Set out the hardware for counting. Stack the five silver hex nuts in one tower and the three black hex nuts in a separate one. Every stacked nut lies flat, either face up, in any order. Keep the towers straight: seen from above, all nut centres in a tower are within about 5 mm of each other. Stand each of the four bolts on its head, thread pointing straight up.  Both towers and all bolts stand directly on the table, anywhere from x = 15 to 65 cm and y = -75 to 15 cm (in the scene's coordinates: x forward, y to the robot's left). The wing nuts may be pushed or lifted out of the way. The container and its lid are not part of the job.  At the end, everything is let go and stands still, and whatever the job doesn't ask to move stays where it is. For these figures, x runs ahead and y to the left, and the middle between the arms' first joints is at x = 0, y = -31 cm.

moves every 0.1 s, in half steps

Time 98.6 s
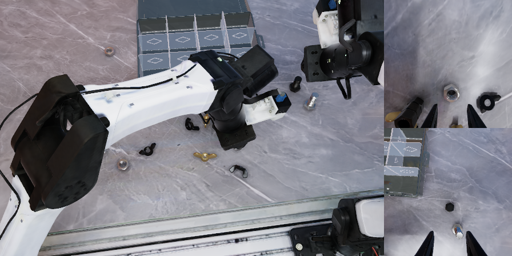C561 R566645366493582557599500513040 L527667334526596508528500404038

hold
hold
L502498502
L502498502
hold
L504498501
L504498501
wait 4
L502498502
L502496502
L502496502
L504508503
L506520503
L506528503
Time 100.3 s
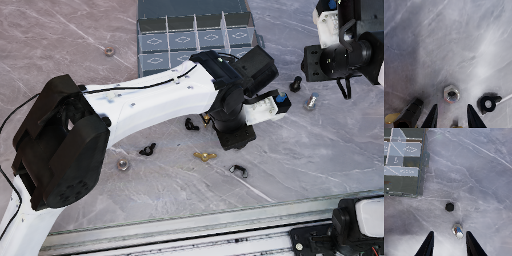C561 R566645366493582557599500513040 L527668334526596508528500404038

L506524503
L504522503
L502522500
L500526500
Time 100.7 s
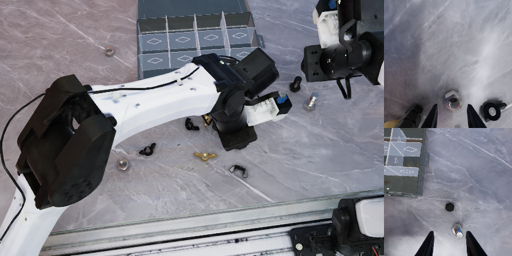C561 R566645366493582557599500513040 L528670335527596508528500404038

L496532497
L494534497
L495528495
L496522497
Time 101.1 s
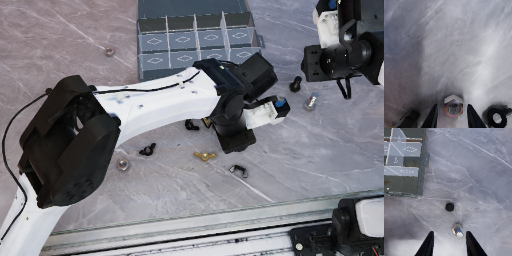C561 R566645366493582557599500513040 L528672335527596508528500404038

L496516497
L496514497
L497514496
L495514495
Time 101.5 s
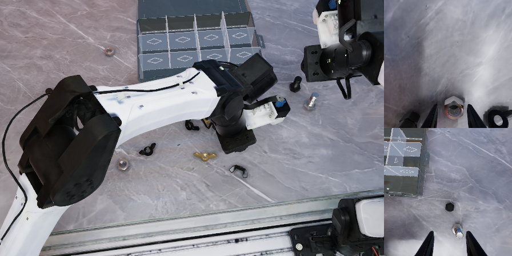C561 R566645366493582557599500513040 L528673335527596508528500404038

L495512495
L498508498
hold
hold
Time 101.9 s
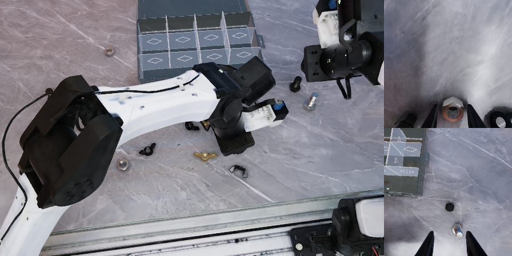C561 R566645366493582557599500513040 L528674334527596508528500404038

hold
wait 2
L500500500500500500495
L500500500500500500495
L500500500500500500492
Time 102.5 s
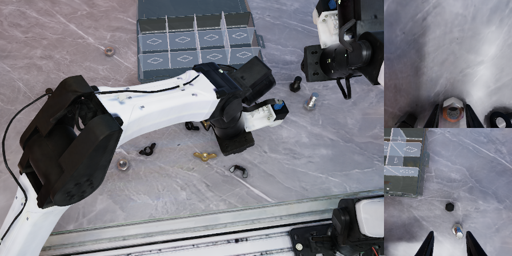C561 R566645366493582557599500513040 L528674335527596508528500404033

L500500500500500500492
L500500500500500500492
L500500500500500500492
L500500500500500500492
